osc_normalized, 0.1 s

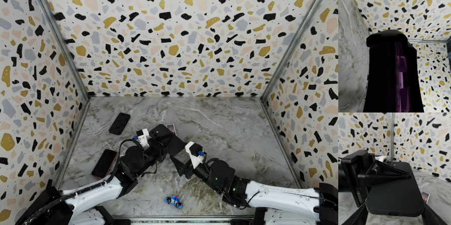R 219 11 244, 71 70 -7, 70 -71 2, 73. L 278 47 248, 72 -69 0, 2 3 100, 9. Camera -138 62 889, 65 -1 -76, 0 -100 1

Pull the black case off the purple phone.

[0.000, 0.000, 0.000, 0.001, 0.002, 0.007, -0.34, 0.003, 0.003, 0.000, 0.000, 0.000, 0.000, 1.00]
